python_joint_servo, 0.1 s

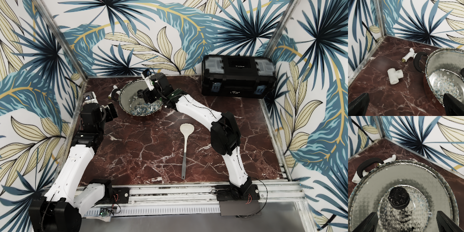R joints 43 124 110 -18 3 0, 466 114 207, 64 55 -53, 65 -76 1, 73. L joints -5 57 43 -13 -16 -13, 346 321 232, 87 21 -44, 27 -96 8, 93. Camera -125 -4 930, 51 -1 -86, -2 -100 0
right.servo_j([0.749, 2.158, 1.921, -0.309, 0.053, -0.002])
right.gripper.move(0.073)
left.servo_j([-0.089, 0.993, 0.752, -0.220, -0.279, -0.231])
left.gripper.move(0.093)

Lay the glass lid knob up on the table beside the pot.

right.servo_j([0.759, 2.194, 1.983, -0.367, 0.032, -0.011])
